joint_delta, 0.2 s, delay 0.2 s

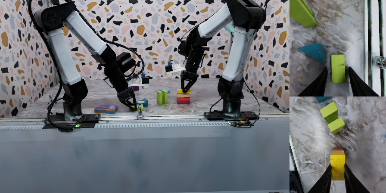R joints 28 79 47 -50 -13 -57, 197 -159 68, 2 26 -96, 100 -7 0, 29. L joints -53 73 26 -17 15 28, 113 74 19, 2 -49 -87, -100 -7 1, 50. Camera -866 68 347, 96 -4 -28, -4 -100 0

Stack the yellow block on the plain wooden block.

R500509495509501501471 L491512500523490491501
